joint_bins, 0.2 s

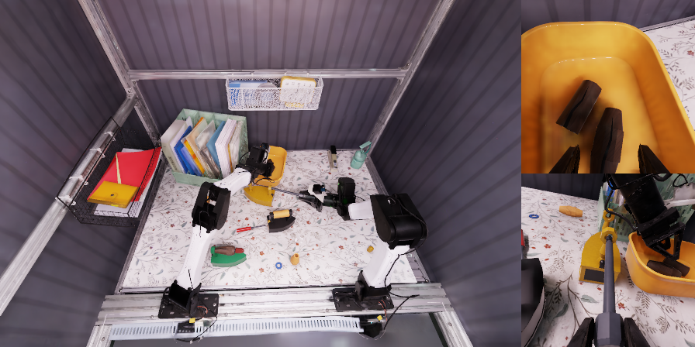R joints 3 107 42 34 -62 -43, 384 -140 101, 37 90 -24, 91 -31 25, 21. L joints -26 141 114 -12 3 -5, 584 1 74, 66 -40 -64, -42 -90 13, 46. Camera -118 57 883, 63 -2 -78, -4 -100 0

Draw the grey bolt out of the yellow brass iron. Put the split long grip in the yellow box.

128 128 128 128 128 128 28 126 111 120 138 128 129 176
